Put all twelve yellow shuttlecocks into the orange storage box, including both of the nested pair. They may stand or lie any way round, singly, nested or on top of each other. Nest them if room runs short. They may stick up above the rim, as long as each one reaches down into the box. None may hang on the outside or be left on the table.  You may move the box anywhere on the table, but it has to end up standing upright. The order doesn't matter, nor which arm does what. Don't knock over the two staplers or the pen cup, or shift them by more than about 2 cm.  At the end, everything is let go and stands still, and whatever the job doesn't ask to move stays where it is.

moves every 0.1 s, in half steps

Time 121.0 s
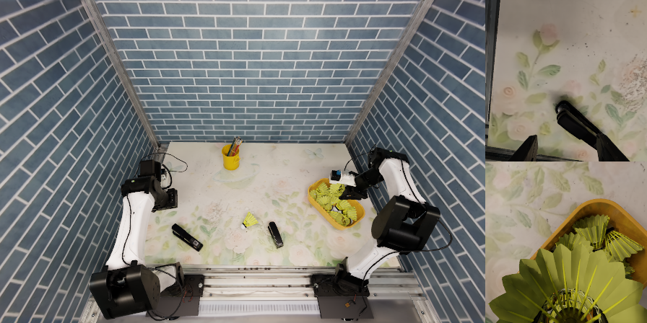C550 R603683360463592508522501598039 L428676344495595530599500517053

R491572489503494517490
R491602492506492525490
R500608508515492528490
R508598524520496519490
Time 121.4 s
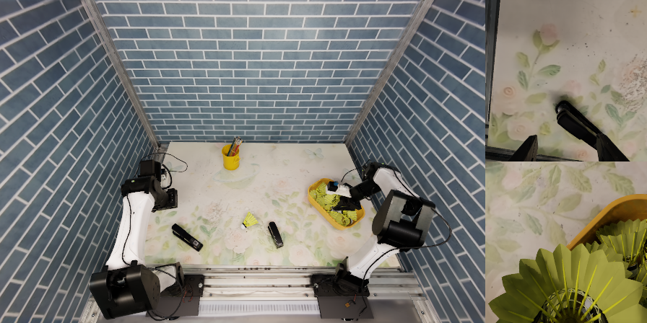C550 R600699355450587502518508598039 L428676344495595530599500517053

R506588528520496511490
R508550530520498502490
R509522528517500500490
R509506522516500498490
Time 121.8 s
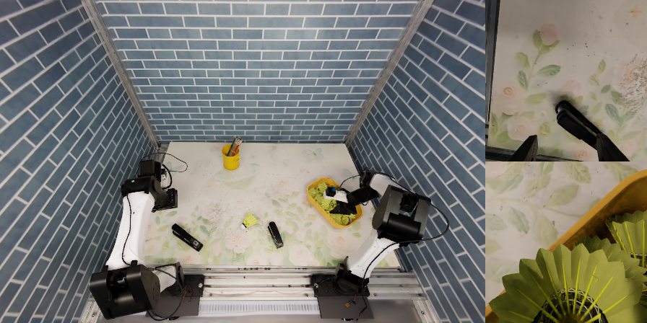C550 R601707357448585505517504599039 L428676344495595530599500517053

R507502515511500500490
R507500510507500501538
R507496507506502500538
R520458502503502500533
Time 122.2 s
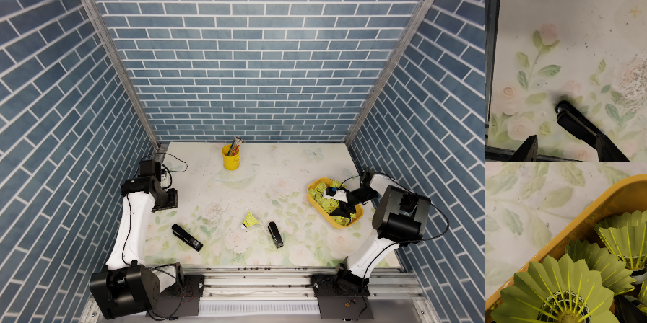C550 R601707358447584508516501599075 L428676344495595530599500517053

R537422496
R521378492503500497500
R493352485500496497500
R419394467496476496500
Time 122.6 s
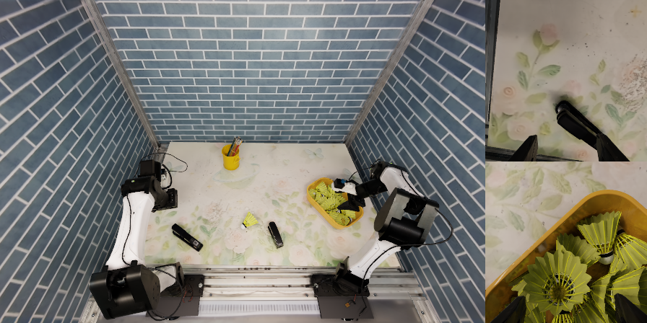C550 R604692360448585511516497599075 L428676344495595530599500517053

R360446458491458495500
R325498452488444492500
R329522456488444486500
R344526467495448482494
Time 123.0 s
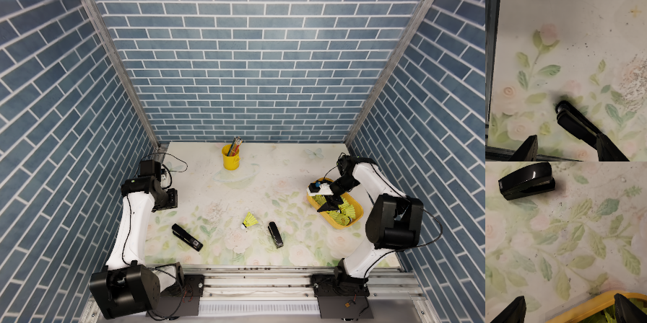C550 R574690353449585489482502598075 L428676344495595530599500517053

R350526478505452480494
R351528485508456480500
R350536489508458483500
R349538496508462483500
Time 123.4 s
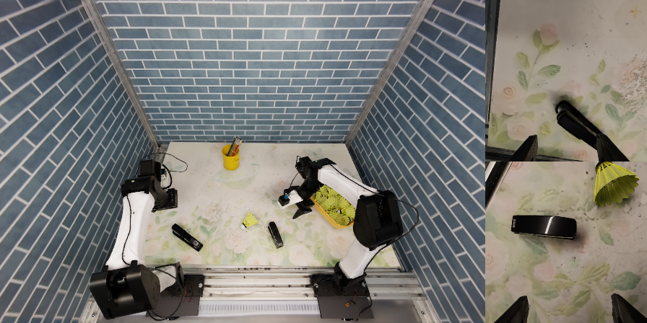C550 R546695347460588475451503587071 L428676344495595530599500517053

R345532506514466486500
R343526511517470488500
R345524509517474491500
R370522509515482493500
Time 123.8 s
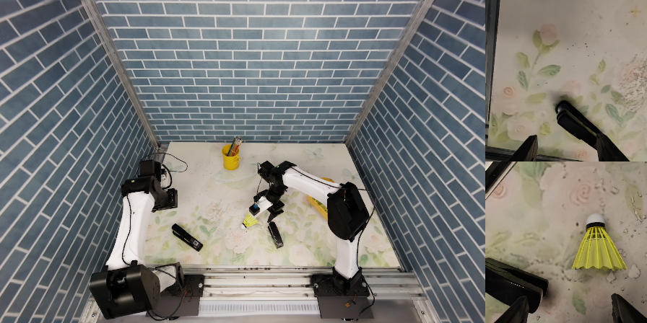C550 R519701345470591470433502574071 L428676344495595530599500517053

R393518508511490494500
R442508511508498494500
R475500518507504496500
R499496516507506496500
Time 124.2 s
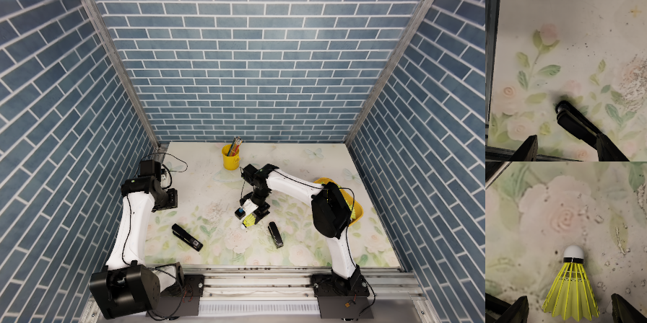C550 R508703344472591470429501570071 L428676344495595530599500517053

R502494516507506496500
R502494516507504496500
R502494516507504496500
R502494513506504497500
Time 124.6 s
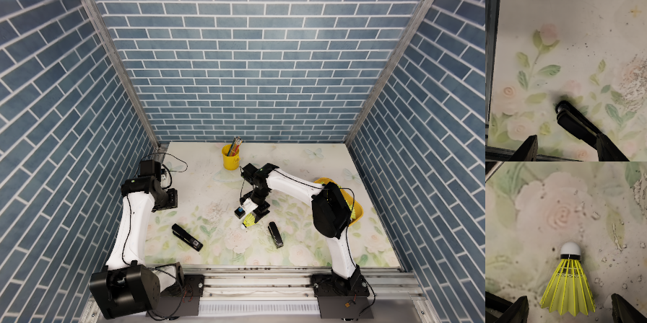C550 R508703345473592473430500571071 L428676344495595530599500517053

R503498506
hold
hold
hold
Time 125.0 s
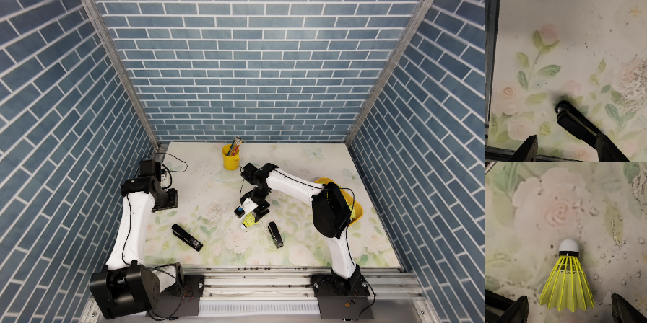C550 R508703346474593474431501572071 L428676344495595530599500517053

hold
R491514495499506501500
R484530488499512501500
R478556482499514501500
R473572479500512503500
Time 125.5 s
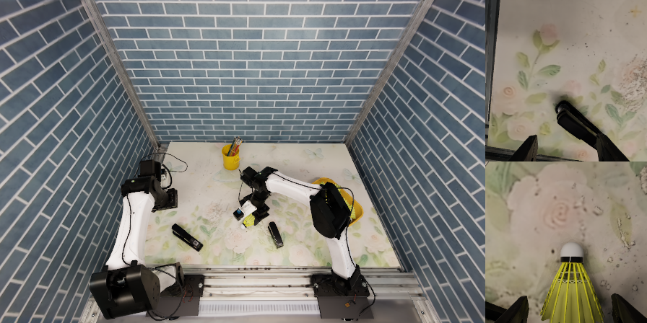C550 R508708344474593474435503576071 L428676344495595530599500517053

R469568487503508506500
R472564495504506507500
R477552501504502504500
R483544500
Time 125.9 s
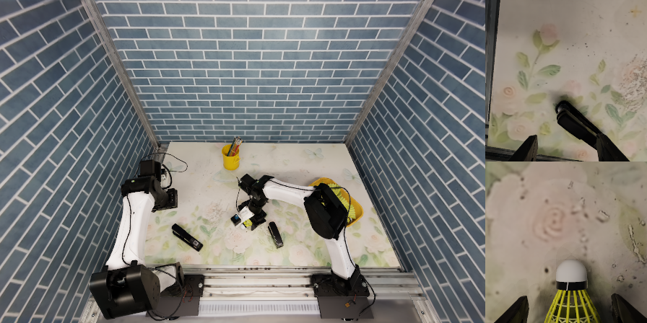C550 R505716343472593476437502578071 L428676344495595530599500517053

R487530499
R490522496
R496518493
R497516492
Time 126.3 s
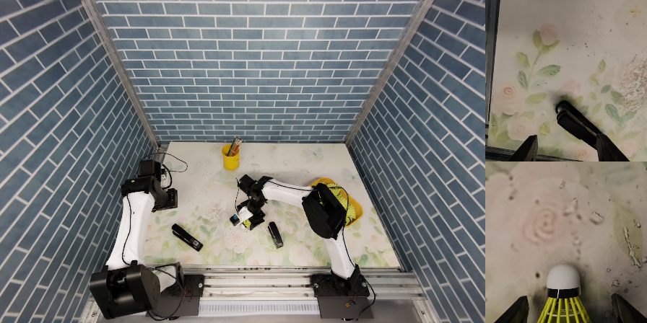C550 R504717344471593477437500578071 L428676344495595530599500517053

R498516490
R498516490
R500514492
R498510496
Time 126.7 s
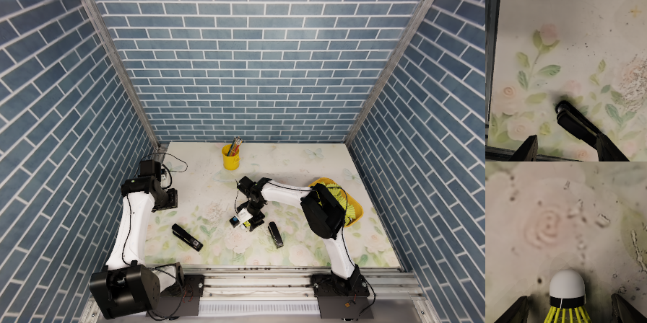C550 R504719342472593476437501577071 L428676344495595530599500517053

R500504500
hold
hold
hold
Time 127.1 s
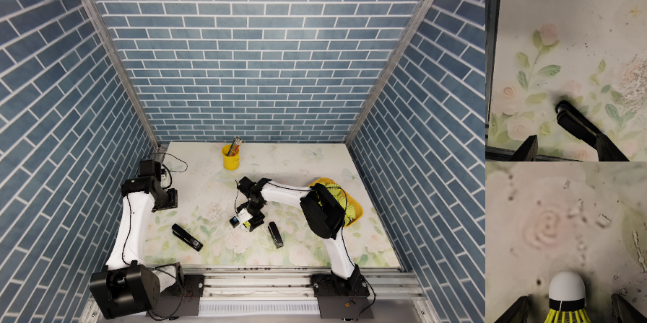C550 R504719343472593476437500577071 L428676344495595530599500517053

R500498500499500501460
R500496500499500501460
R509454505499500501460
R514414511499500501460
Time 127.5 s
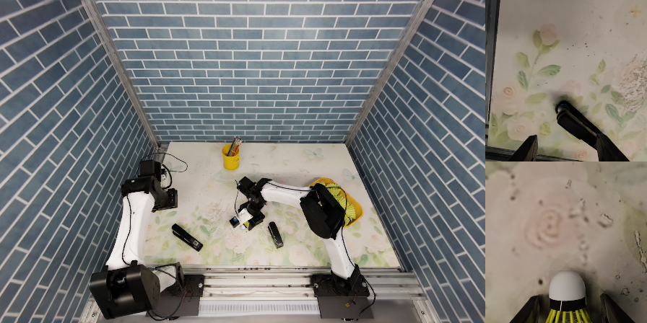C550 R504718342473593475437502577053 L428676344495595530599500517053

R550382526496526496460
R582362542494550492490
R618378547488582483490
R630404547484602476490
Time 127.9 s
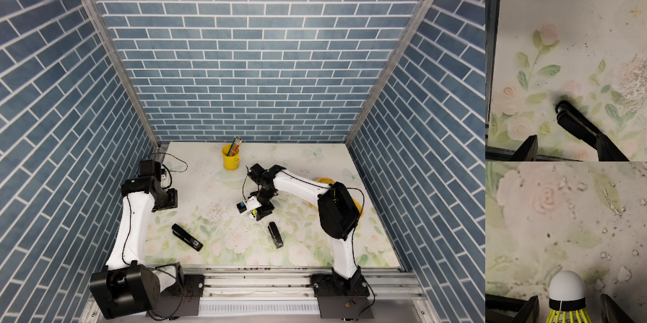C550 R516703349471593479459507591053 L428676344495595530599500517053

R627436538480614472490
R624456527475618468490
R617462526475622468490
R614458528478624471490
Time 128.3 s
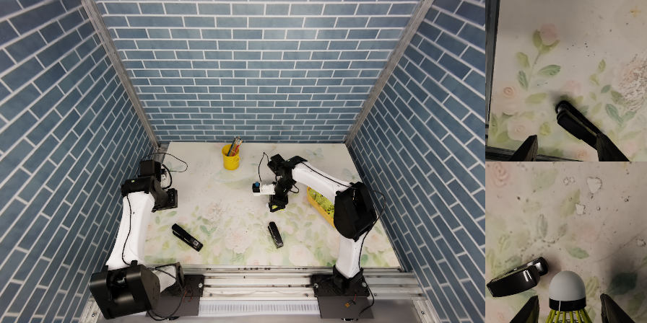C550 R535698355475595484518521596053 L428676344495595530599500517053

R611454529480626472490
R612454527480628472490
R610454527481628474490
R607450530484628473490
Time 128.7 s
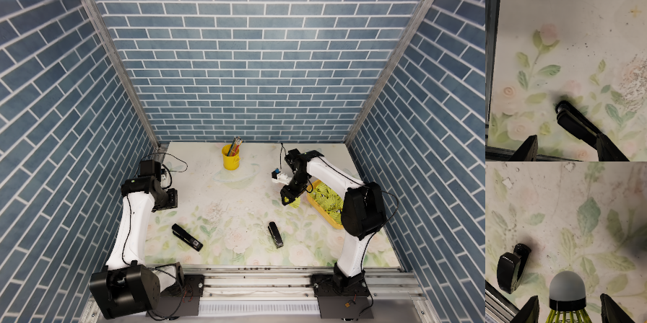C550 R552696360480597486574524563053 L428676344495595530599500517053

R607444536488628475490
R607442539491628475490
R613446536490630476490
R615448536488630475490
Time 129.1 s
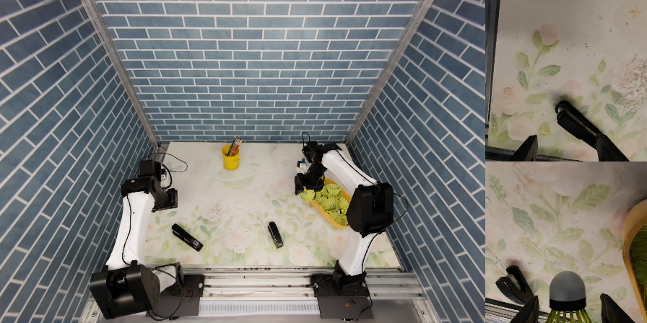C550 R569690366484598491599516504053 L428676344495595530599500517053

R624452535487630476490
R630458538484628476490
R622468531484606482490
R612470524487582485490
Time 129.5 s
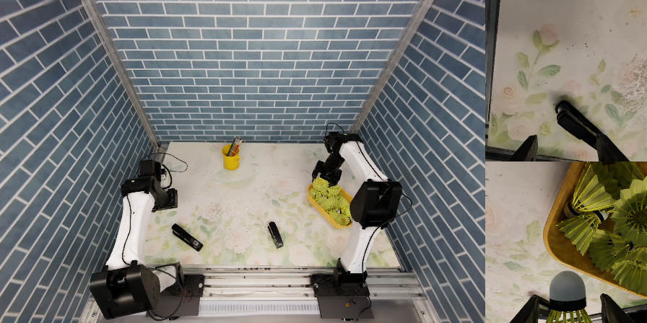C550 R587685374487599494584507446053 L428676344495595530599500517053

R571476507491548489490
R537480496494526492490
R512486490496510493490
R506486494498504496490
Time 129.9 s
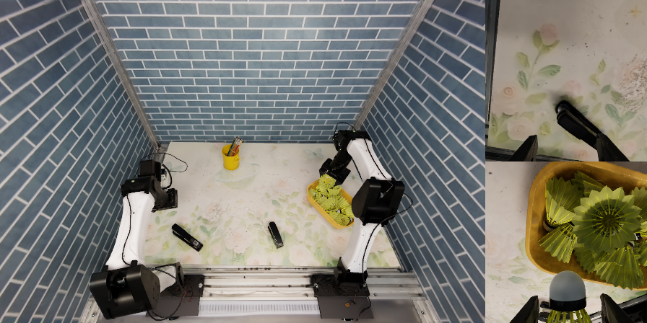C550 R593684374488599492574503433053 L428676344495595530599500517053

R507486498
R506486500
R506490500
R504494498
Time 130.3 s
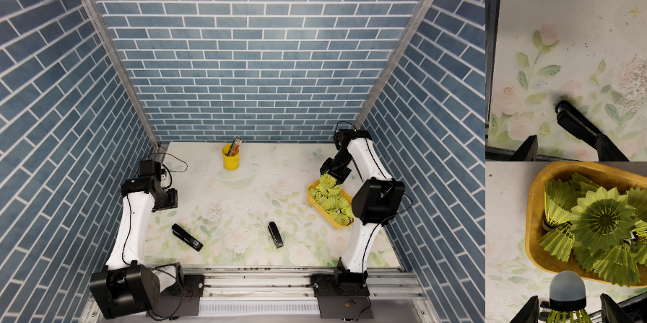C550 R594683374489599492574502433053 L428676344495595530599500517053

R503496500
R503496500
hold
hold
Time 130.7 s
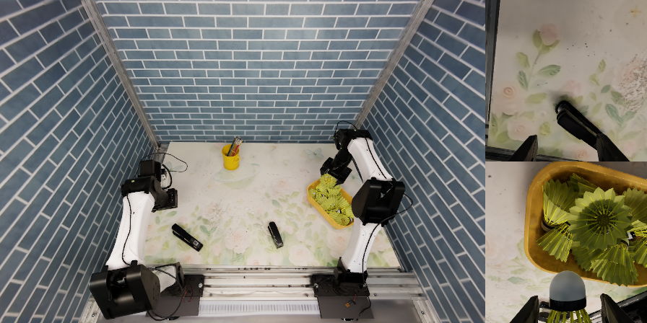C550 R594682374490599492574502433053 L428676344495595530599500517053

hold
R500536500493500504490
R500572503488500510490
R500608503479500516490
R497630506475500520490
R500620508483500517490
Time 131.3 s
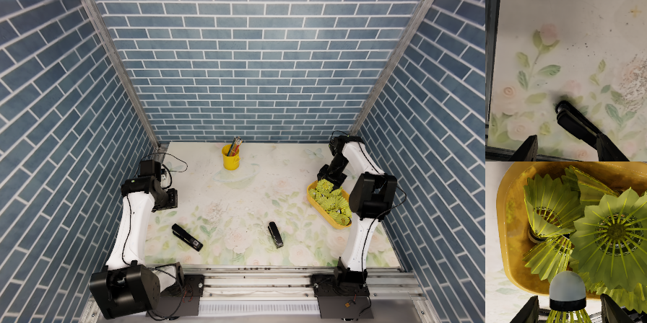C550 R594697374486597480574497432053 L428676344495595530599500517053

R499602510495498514490
R497562509503498508490
R497534511507498507490
R500520511506498506490
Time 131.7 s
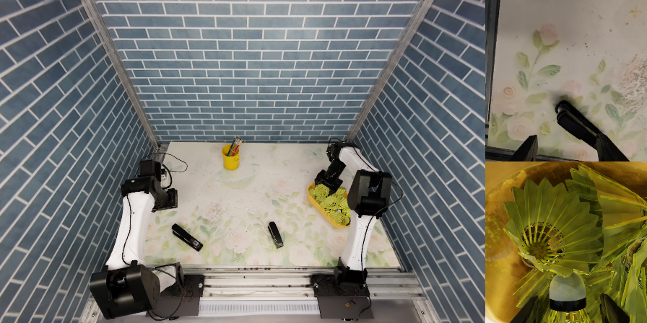C550 R594705374483596478574498432053 L428676344495595530599500517053

R500516506
R502514504502498504524
R502512504502498504524
R507474510506498503522
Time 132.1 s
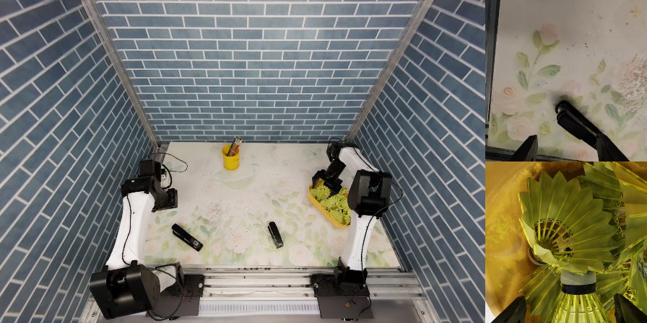C550 R593705375481596480574500433075 L428676344495595530599500517053

R514436511510500501500
R519382507517500497500
R520342494521502495500
R530336448535500469500
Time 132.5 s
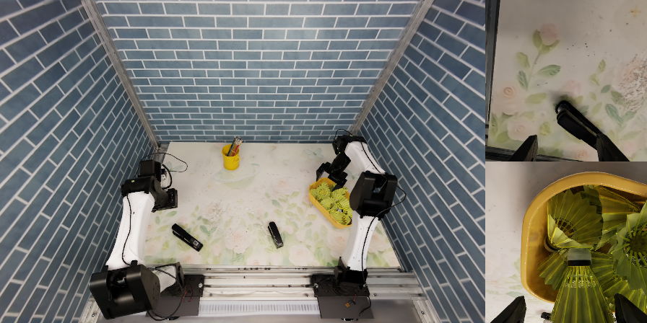C550 R597693379483598490574506433075 L428676344495595530599500517053

R542344413547498445500
R549378397541502445500
R551406424536504454500
R540454472522506471500
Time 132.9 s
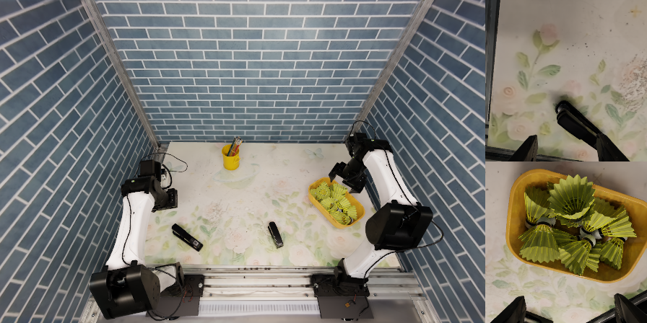C550 R602673363505599509576503435075 L428676344495595530599500517053

R527490492508506483500
R516500504504504490500
R509496503504504493500
R507496501504504496500
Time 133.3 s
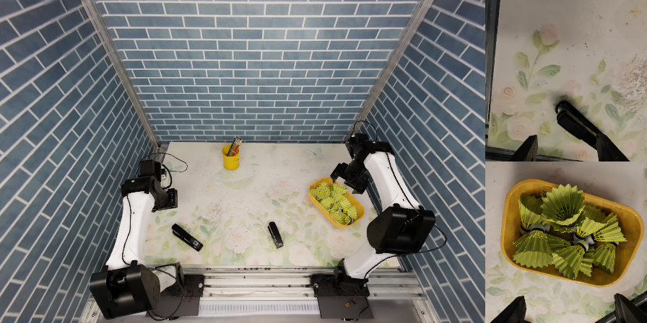C550 R604673362509599511575500434075 L428676344495595530599500517053

R506496500503504497500
R504496498
R501494499
R501494499
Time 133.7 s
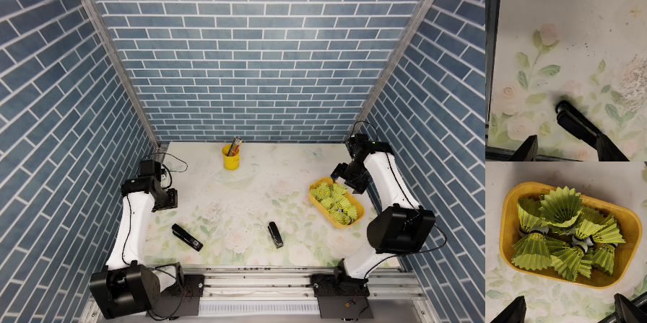C550 R604673363510599511575500433075 L428676344495595530599500517053

R501494499
R499494499
R499494499
R499496499
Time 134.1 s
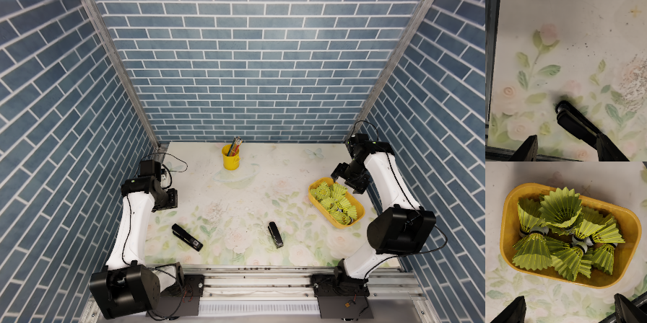C550 R604673362511599512574500433075 L428676344495595530599500517053

hold
hold
hold
hold
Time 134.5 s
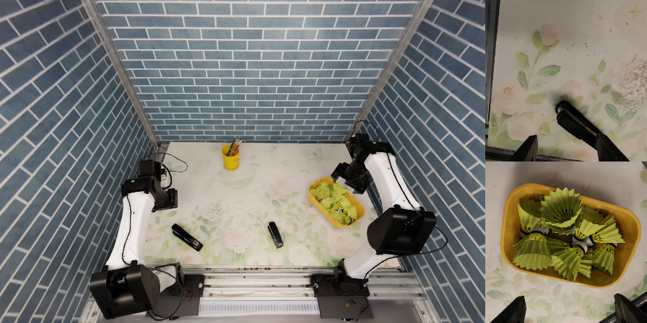C550 R604672362511599512574500433075 L428676344495595530599500517053

hold
hold
hold
hold
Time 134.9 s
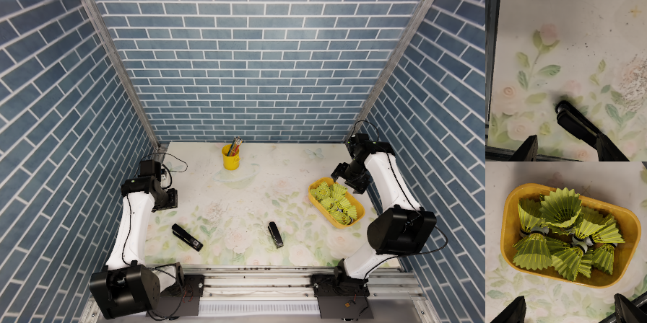C550 R604672362511599512574500433075 L428676344495595530599500517053

hold
hold
hold
hold
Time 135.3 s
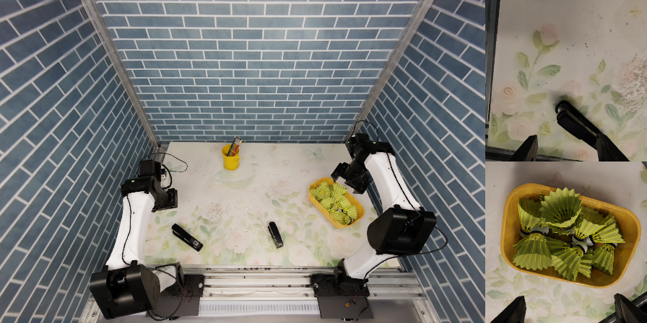C550 R604672362511599512574500433075 L428676344495595530599500517053

done
